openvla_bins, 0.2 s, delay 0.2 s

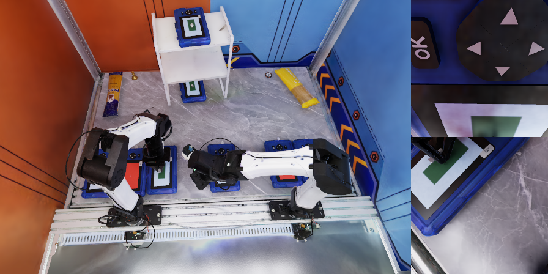R -38 139 853, -48 20 85, 66 -56 50, 0. L -186 129 929, 0 73 68, 100 -5 4, 10. Camera 912, 0 -50 -87

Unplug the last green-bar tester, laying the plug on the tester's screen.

128 128 128 128 128 127 0 128 128 128 128 128 128 69
